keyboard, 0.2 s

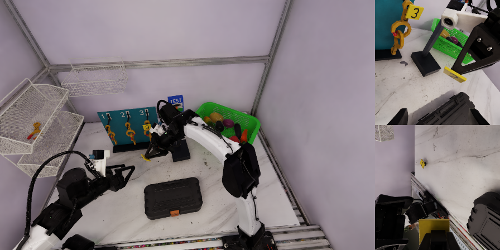R -160 593 408, -73 63 -25, 60 78 21, 14. L -238 591 348, 57 28 77, 78 -48 -40, 59. Camera 822, -1 72 70, 100 1 0

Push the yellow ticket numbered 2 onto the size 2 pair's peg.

R> a2 r19 s4 k5 q1 j5 x14 L> d4 r12 s1 i7 e2 l2
